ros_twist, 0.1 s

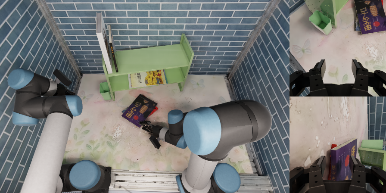R 306 64 38, 48 74 -46, 25 39 89, 43. L 338 400 306, 33 -26 -91, -67 -74 -3, 47. Camera -113 29 1000, 55 3 -83, 2 -100 -2

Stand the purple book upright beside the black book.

right_twist: {linear: {x: -0.001, y: 0.001, z: -0.007}, angular: {x: 0.00, y: 0.00, z: 0.00}}
right_gripper: {position: 0.043}
left_twist: {linear: {x: 0.000, y: 0.000, z: 0.000}, angular: {x: 0.00, y: 0.00, z: 0.00}}
left_gripper: {position: 0.047}
